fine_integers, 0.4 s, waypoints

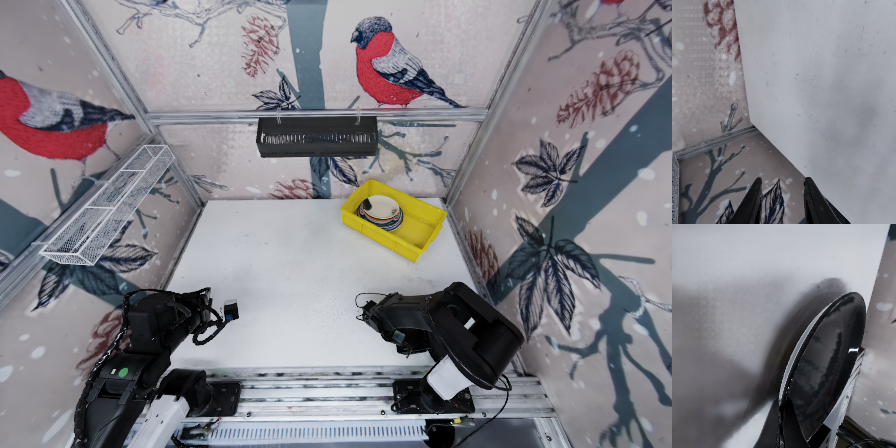R 127 -321 21, -1 -70 -72, -2 -72 70, 4. L 218 297 175, 82 0 -57, -57 1 -82, 30. Camera -52 -56 795, 64 0 -77, -1 -100 -1
12680,-32149,2130,23722,-304,-82,406,21827,29674,17457,-16344,16449,-8539,3013

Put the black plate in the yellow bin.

14428,-34143,7695,23373,-332,-49,0,21828,29664,17464,-16342,16432,-8546,3112
